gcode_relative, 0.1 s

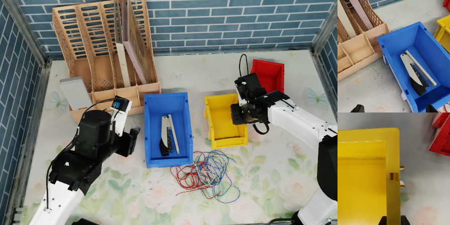R 381 -181 90, 43 2 -90, 7 -100 1, 9. L 271 183 242, 72 -35 -60, -44 -90 0, 56. Camera -138 77 979, 52 -1 -85, -4 -100 -1

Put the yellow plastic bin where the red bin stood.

T1 G91 G1 X-11.2 Y-17.5 Z0.1 A0.0 B0.2 C-3.2 S0.0
T2 G91 G1 X0.0 Y0.0 Z0.0 A0.0 B0.0 C0.0 S56.6
